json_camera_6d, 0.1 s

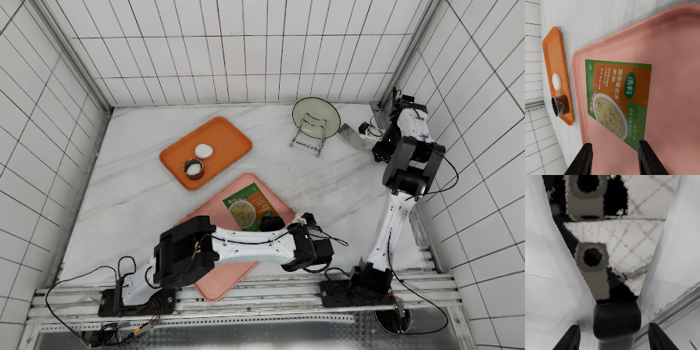R 446 -80 1019, 7 43 90, 65 -71 29, 58. L 18 147 809, -28 -27 92, 37 86 36, 36. Camera 847, 1 -52 -86
{"right": {"position": [0.446, -0.080, 1.019], "rotation": [-0.760, -0.560, 0.331, 0.646, -0.708, 0.286], "gripper": 0.058}, "left": {"position": [0.018, 0.147, 0.809], "rotation": [0.886, -0.442, 0.137, 0.371, 0.856, 0.361], "gripper": 0.036}}

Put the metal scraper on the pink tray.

{"right": {"position": [0.446, -0.080, 1.019], "rotation": [-0.760, -0.560, 0.331, 0.646, -0.708, 0.286], "gripper": 0.057}, "left": {"position": [0.021, 0.156, 0.802], "rotation": [0.883, -0.436, 0.173, 0.365, 0.871, 0.330], "gripper": 0.037}}
